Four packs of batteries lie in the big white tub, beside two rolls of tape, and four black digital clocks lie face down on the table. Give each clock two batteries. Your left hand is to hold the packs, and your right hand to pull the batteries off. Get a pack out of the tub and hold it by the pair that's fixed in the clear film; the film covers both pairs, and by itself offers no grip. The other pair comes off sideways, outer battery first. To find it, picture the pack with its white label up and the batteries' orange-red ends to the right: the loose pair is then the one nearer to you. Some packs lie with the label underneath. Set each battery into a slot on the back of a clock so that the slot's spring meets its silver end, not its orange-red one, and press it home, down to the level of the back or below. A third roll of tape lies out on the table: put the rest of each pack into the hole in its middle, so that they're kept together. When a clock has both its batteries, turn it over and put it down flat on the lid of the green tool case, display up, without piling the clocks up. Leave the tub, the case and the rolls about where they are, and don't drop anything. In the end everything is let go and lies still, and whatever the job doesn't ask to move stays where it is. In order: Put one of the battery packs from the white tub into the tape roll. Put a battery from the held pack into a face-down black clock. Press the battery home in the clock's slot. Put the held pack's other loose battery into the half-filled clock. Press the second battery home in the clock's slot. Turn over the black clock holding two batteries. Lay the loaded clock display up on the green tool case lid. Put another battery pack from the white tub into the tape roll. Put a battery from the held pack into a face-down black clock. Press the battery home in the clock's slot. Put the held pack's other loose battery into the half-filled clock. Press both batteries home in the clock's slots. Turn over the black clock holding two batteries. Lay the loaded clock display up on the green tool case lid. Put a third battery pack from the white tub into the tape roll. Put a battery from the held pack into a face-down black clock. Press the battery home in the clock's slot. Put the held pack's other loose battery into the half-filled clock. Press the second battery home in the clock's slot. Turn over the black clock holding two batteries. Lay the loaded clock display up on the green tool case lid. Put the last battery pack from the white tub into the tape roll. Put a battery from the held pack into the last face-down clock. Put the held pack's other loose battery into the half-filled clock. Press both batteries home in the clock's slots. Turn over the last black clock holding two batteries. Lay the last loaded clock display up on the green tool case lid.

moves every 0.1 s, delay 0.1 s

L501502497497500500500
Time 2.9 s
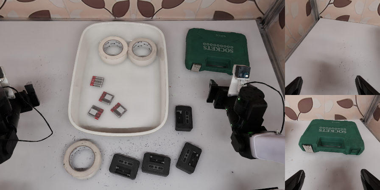C562 R573656348509535593600496492093 L404655339468546583594506533092

L501505494494500500500
L505499491490502500495
L508491491488503500495
L519480492488508500491
L529477491486512500494
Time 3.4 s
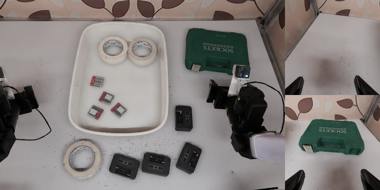C562 R573656348509535593600496492093 L405654337469552580594508532087

L543486484481517500489
L553494480477521501491
L563504475472526502486
L567510472469529504490
L570513471467530505486
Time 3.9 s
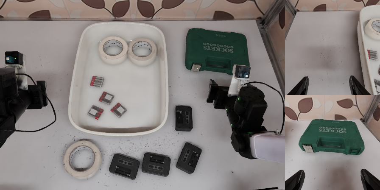C562 R573656348509535593600496492093 L425645337489566574599511505068

L570517470464531507490
L570518470465531509494
L569515469466530510500
L568517473470528510500
L567518477473526510500
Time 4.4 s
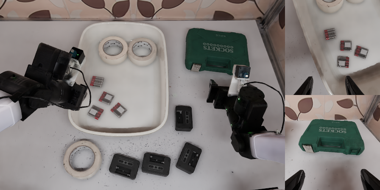C562 R573656348509535593600496492093 L458648333509589545591511460056

L559527482478522509500
L553532486483518507500
L535536490488512505500
L524536495491508504500
L512529498495505503500
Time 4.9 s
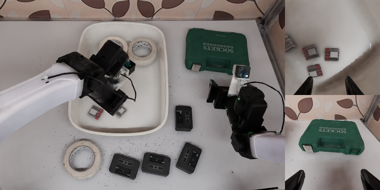C562 R573656348509535593600496492093 L482660331510597521577506436056

L508522500497503501500
L504514499
L502511496498502501500
L499511494497502502500
L498510493496501502500
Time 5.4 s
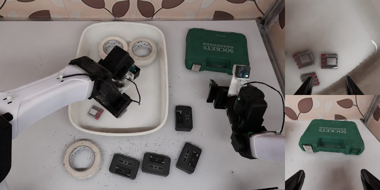C562 R573656348509535593600496492093 L484665332510598520575506435056

L498510493496501502500
L498510493496501502500
L498510493496501502500
L498510492496501503500
L498508493497501502500
L498505494497501502500
L498502496
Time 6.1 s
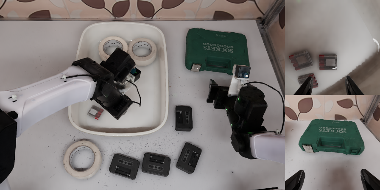C562 R573656348509535593600496492093 L484667331509598518575505434056

L499500498
hold
L501498501
L501498502
L502497502
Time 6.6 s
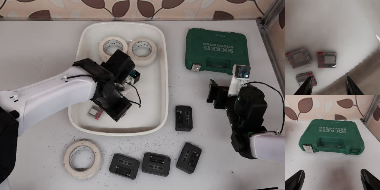C562 R573656348509535593600496492093 L484669330508599515575505434056

L502497502
L502497502
L502498502
L501499501
hold
hold
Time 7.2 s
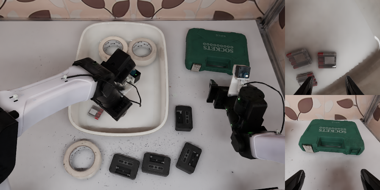C562 R573656348509535593600496492093 L484668330508598516574505433056

L499501503501500499500
L498503506502499499500
L498508507
L498513507502499499500
L495519505
L493522503
L492519502
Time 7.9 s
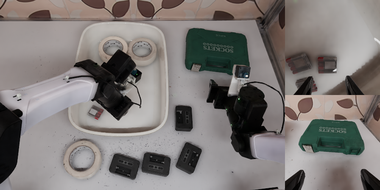C562 R573656348509535593600496492093 L485669332510598518574505433056

L494516502
L495514502500498500500
L495514501
L494515500
L494515499
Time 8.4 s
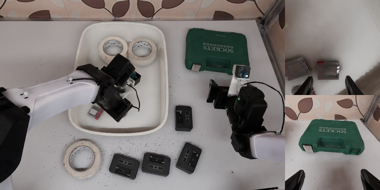C562 R573656348509535593600496492093 L485674332509598518574505433056

L494513499
L494511499499499501500
L494508499
L494507499
L494506500
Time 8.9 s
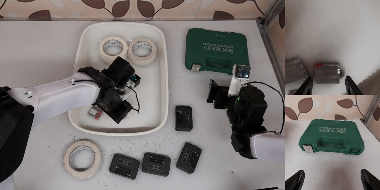C562 R573656348509535593600496492093 L484677332509598518574505433056

L494506500
L494506500
L494505499
L496504499
L498502499
hold
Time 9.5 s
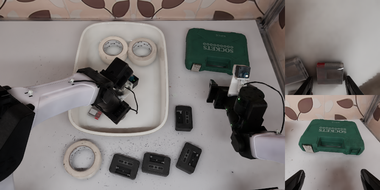C562 R573656348509535593600496492093 L483678332508598517575505434056

hold
hold
hold
L500500500500499500469
L500500500500499500469
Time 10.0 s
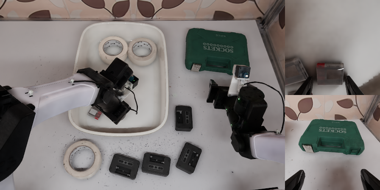C562 R573656348509535593600496492093 L483678331508598517575505434056

L500500500500500500484
L500500500500500500485
L500500500500500500485
hold
R500501498498500500500 L499498499499500501490
R500503497497500500500 L498496498
R498498495494499498500 L496489495498500502490
R497490493493497496500 L493482492497500503490
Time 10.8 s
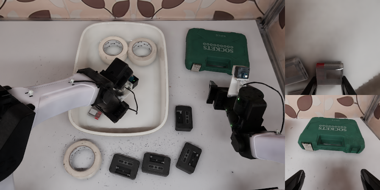C562 R573658347509538592600495492093 L483679331508598517575505434041

R484479489493488488486 L495467488495504501490
R472473485492480480486 L498452485495508499490
R456474478490468469479 L507435485493528484490
R449478472489460462486 L515426485491547471490
R445481469490454455479 L515429489495556460490
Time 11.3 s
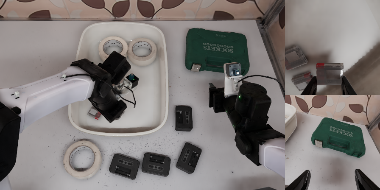C562 R566649343501541591598480507073 L482671327509599509570500428041

R444482467492450450486 L516435488501559454490
R444482467495446448479 L518442481510558449490
R446481466499444448486 L523441478517557443490
R448481466503443449479 L526445478520548447490
R448481465506441450486 L525451477519539452490
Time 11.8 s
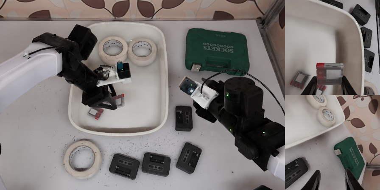C562 R543639332473551581551436557039 L485653328555583490510482402041

R446479466509440453492 L522463479513527466490
R444479467511440456500 L518472481507518477490
R440483469513443462500 L513480486503510486490
R438485471514446467500 L509484489500506491490
R440492479512457477500 L507486491499504493490
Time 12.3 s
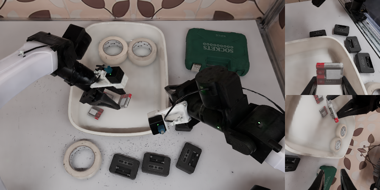C562 R520629320451562561466422552025 L491644324576562482474503403041

R443496487510466485500 L506487491498503494490
R458506494506479492500 L506488492498503495490
R469510498503488497500 L506488492498502495490
R481505499502493500500 L505489493498502496490
R487502499501496501500 L504491496499501497490
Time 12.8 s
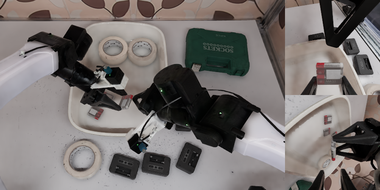C562 R501633315443569545433429524025 L492642322578559479472503404041

R492499498501496501500 L502493499
R494499497500497500500 L501495501
R495499496500497500500 L500496501
R495499496 L500497501
R495498496 L500498501
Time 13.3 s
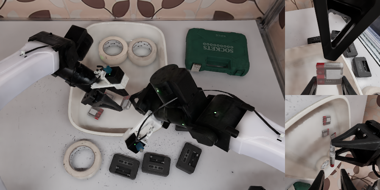C562 R499633315443568545433429523025 L493641322579557478471503404041

R495498496 L500498501
R496498497
R497498499
R498497500
R499497500
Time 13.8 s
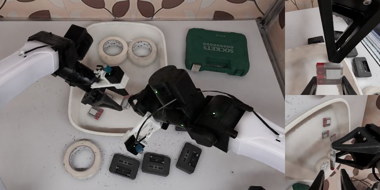C562 R498633314442569544433429521025 L493640322579557478471503404041

R500498500
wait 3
R499500500
R498500501500501501500
R495503502
R493506502
R493506503
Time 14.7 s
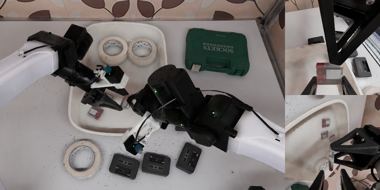C562 R497633314441568543433429521025 L493640322580557478471503404041

R494506503
R495506503
R495507502
R497510502
R499512501500502499500
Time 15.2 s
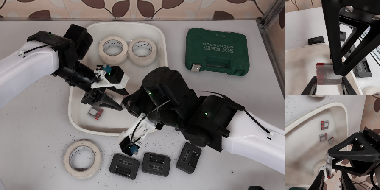C562 R495634314440568542433428520025 L493640322580557478471504404041

R501511502
R502511501
R503510502500503499500
R503509502
R504509502500503499500
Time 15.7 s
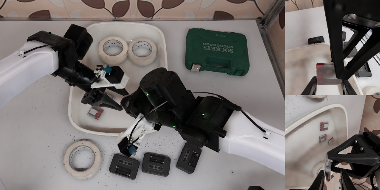C562 R494635314440568542433428519025 L493640322579557478471504404041

R504509502500503499500
R503507501
R502504501
hold
hold
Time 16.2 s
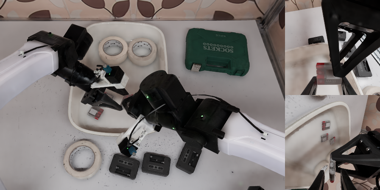C562 R494637314441568544433429521025 L493640322579557478471504404041

hold
hold
hold
R500501500499500500475
R500500500499500500475
R500500500499499500492
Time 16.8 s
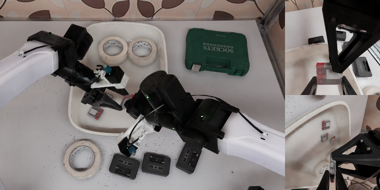C562 R495637314441568544433429521009 L493640322579557478471504404041

R500500500499500500493
R500500499499499500493
R500500499499499500493
R504499499499500499493 L497501501
R508499499498501498493 L495502503
R516494494498501498493 L492505503501500499490
R523489490497502497493 L490509503
R535479485495504497493 L485514506
R545470482494507497493 L479522508
R537482470482518500493 L471532512501499505490
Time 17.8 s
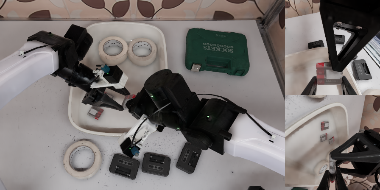C562 R495635313440567543434428521008 L494638321582552477469505405041

R527495461470528503493 L465541516500497508490
R503515459461538503493 L476536506497499506490
R492529460456545501493 L485530498495501504490
R489534467458553497493 L491522495494501503490
R491532471462557494493 L493518495494501502490
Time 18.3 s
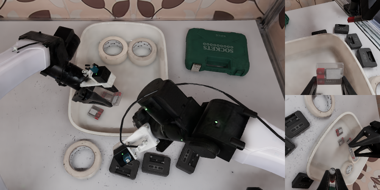C562 R499635299453583531449446567008 L486645326581556482472509405041

R491528475469561493493 L494517495494500502490
R491526476474563491493 L494515496495500502490
R489530478482560490493 L494515496494499502490
R487534479487556489493 L494515496494499502490
R488536484493540491493 L495513495495499502490
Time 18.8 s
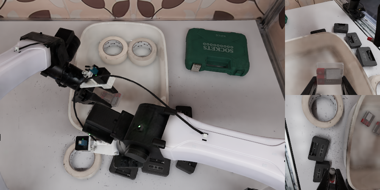C562 R489650289482597518504482598008 L485646326580556481471508405041

R489535490498527494493 L497508496497500502490
R498527496501514496493 L499503498
R501520500502507498493
R505513501502503498493
R508510501502501497493
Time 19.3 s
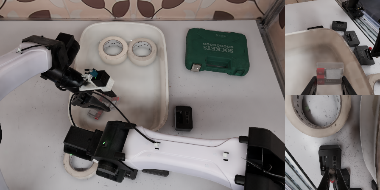C562 R486663284493599515530487595008 L484649325579557479472504404041

R507507501502500497493
R506504501502500497493
R505502502502500497493
R505502502502500497493
R505502502502499497493
R505502502502499497493
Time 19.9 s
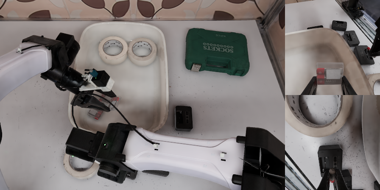C562 R486664284494599516531487594008 L484649325579557479472504404041

R504502501502499497493
R504501500
R503501499
R503500499
R502500499
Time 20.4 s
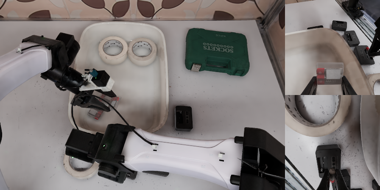C562 R487665285496598518530485594008 L484649325579557479472504404041

hold
hold
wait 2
R499501499500501501493
R497503497
R497505495
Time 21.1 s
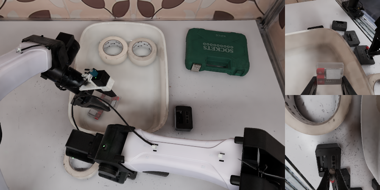C562 R488665284497598518530484594008 L484649325579557479472504404041

R495505495500502502493
R495506495500503502493
R495506496500503501493
R495505496
R496504497
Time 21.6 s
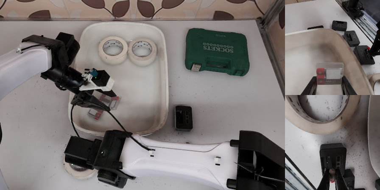C562 R487667282497598517530484594008 L484649325579557479472504404041

R496501500
R496500501
R497500501
R497500501
R497500501
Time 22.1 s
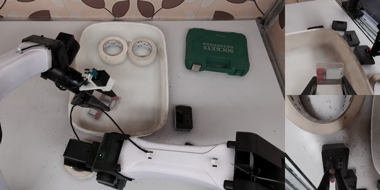C562 R487668281498599517530484594008 L484649325579557479472504404041

R497500501
R498500501
hold
hold
hold
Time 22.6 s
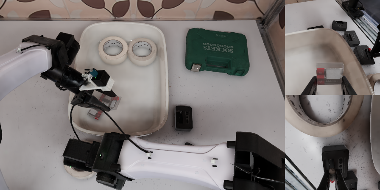C562 R486668281497598517532484594008 L484649325579557479472504404041

hold
R500503501
R499506501500499500493
R500509501
R500511501
R500509501
R499508501
R499506501
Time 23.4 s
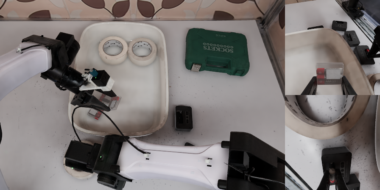C562 R487671281497598517532484594008 L484649325579557479472504404041

R499505501
R501504500500499499493
R503502500
R506502500500499497493
R507501499500499497493
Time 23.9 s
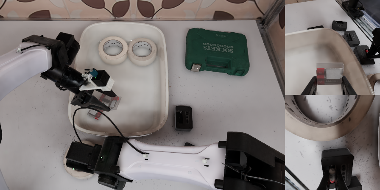C562 R487672281497598517532484594008 L484649325579557479472504404041

R507500500500499497493
R507500499499499496493
R507499499499499497493
R505499500500499497493
R504499500
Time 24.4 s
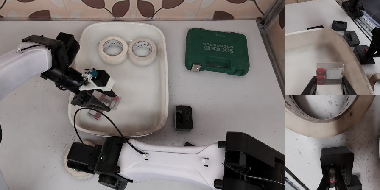C562 R488673281499599517531484594008 L484649325579557479472504404041

R504499500
R504499500
R503499500
R502499500
hold
hold
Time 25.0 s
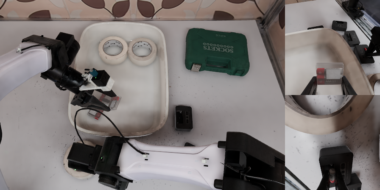C562 R489673281501598517531483594008 L484649325579557479472504404041

hold
R498499500
R498499500
R498499500
R498499500
R498499500
R498499500
R498499500
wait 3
R499500500500500500514
R499500500500500500508
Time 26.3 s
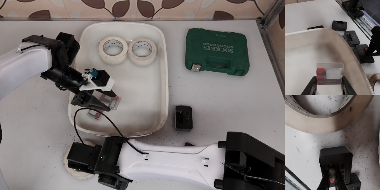C562 R489673281501598517531483594008 L484649325579557479472504404041

R500500500500500500505
hold
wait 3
R502498500
R504495499499500499500
R502492499
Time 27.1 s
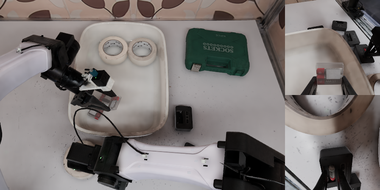C562 R489673281501598517531483594016 L484649325579557479472504404041

R500490499500501500500
R497490499
R497492499
R498494499500500502491
R499495500500501502491
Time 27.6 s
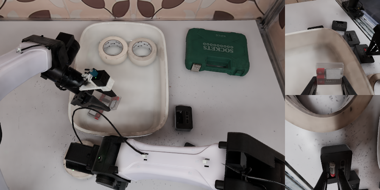C562 R489671281502599517530483594013 L484649325579557479472504404041

R499495500
R499495501
R499495501
R499495500
R499500500
R499504500
R500507500
R502511499499500500500
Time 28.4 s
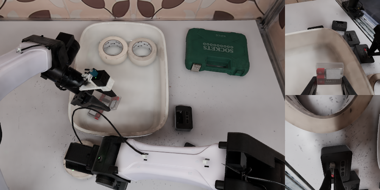C562 R489671281502599517530483594003 L484649325579557479472504404041

R503514498498500499500
R504516497498500498500
R506521496497500496500
R509526494495500494500
R515537490492501490500
R521548487490501486500
R521547487490501486500
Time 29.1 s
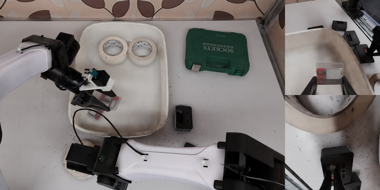C562 R489672281502599517530483594003 L484649325579557479472504404041

R521546487491501487500
R523546487491500487500
R522546487491500487500
R522546487491501487500
R522546487491501488500
R522546487491501488500
R522546487491500488500
R524550485490500486500
R525554484489500485500
R527557483488501484500
R529561482488501483500
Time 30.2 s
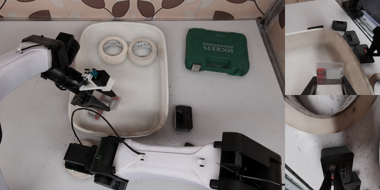C562 R489672281504599517530483594003 L484649325579557479472504404041

R528560482488501484500
R526557482488500485500
R526556483488501486500
R526556482488501486500
R526556482488501486500
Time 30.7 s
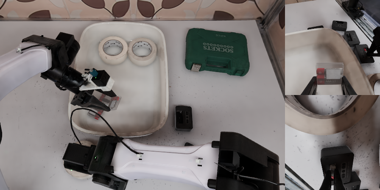C562 R489672281505599516530483594003 L484649325579557479472504404041

R526556482488501486500
R526556483488500486500
R526556482488500486500
R527560481488501485500
R529564480487501484500
R530567480486501483500
R531570479485501482500
R531570478485501483500
R531570478486501483500
R531570478486501484500
R531570478486501484500
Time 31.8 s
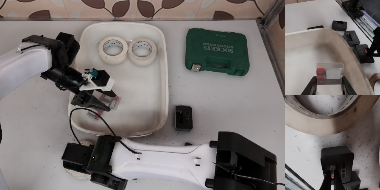C562 R489672281506599516529483594003 L484649325579557479472504404041

R531570479486501484500
R531570479486501484500
R531570478486501484500
R531570478486501484500
R515530490494501496496
R498491501503500508500
R500493499502500506500
R500493500501500503500
R500491500
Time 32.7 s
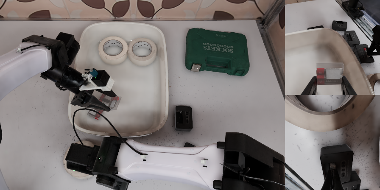C562 R490672280503599517530483594000 L484649325579557479472504404041

R500489499
R499487500
R497486501
R496489501
R498492500
